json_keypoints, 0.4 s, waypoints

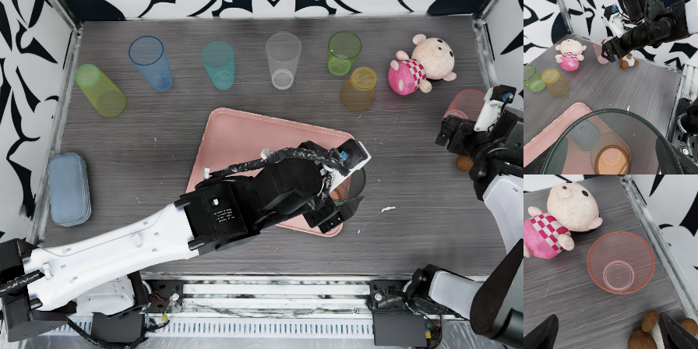R 353 -426 115, 72 -17 -67, -25 -97 -2, 89. L 186 -112 284, 40 -75 -53, -88 -47 0, 82. Camera 2 1 873, 31 3 -95, 0 -100 -3
{"right": {"points": [267.0, -404.9, 195.7, 367.2, -372.9, 116.3, 339.8, -478.3, 114.0]}, "left": {"points": [138.2, -22.3, 348.2, 141.5, -135.9, 284.3, 231.2, -87.6, 284.4]}}

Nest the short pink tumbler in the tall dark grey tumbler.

{"right": {"points": [281.3, -419.2, 199.8, 385.1, -390.9, 123.3, 355.6, -496.9, 123.3]}, "left": {"points": [136.0, -27.9, 348.8, 144.7, -141.4, 287.9, 227.8, -95.3, 288.1]}}
